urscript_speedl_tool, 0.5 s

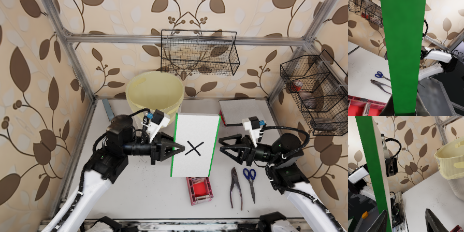R 175 562 317, -98 -3 19, 15 52 84, 51. L 28 522 287, 99 10 4, 9 -48 -88, 16. Camera 921, 1 79 61, 100 -2 0

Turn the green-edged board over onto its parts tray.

speedl(in_tool([-0.006, -0.015, 0.056, 0.16, -0.07, 0.02]), a=5) # right
rq_move(114) # right
speedl(in_tool([0.000, 0.000, 0.000, 0.00, 0.00, 0.00]), a=5) # left
rq_move(255) # left
